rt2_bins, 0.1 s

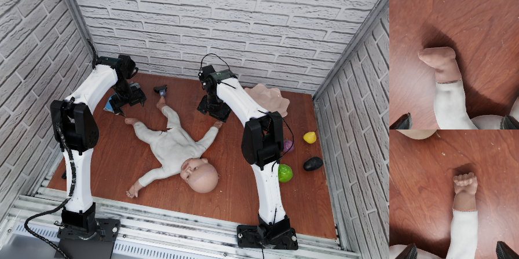R 439 -118 121, 18 -4 -98, -45 -89 -5, 69. L 455 224 124, 7 -7 -100, 55 -83 10, 80. Camera -118 -47 846, 56 1 -83, 4 -100 2

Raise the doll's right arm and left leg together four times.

0 128 128 128 128 127 128 59 128 128 128 128 127 128 28
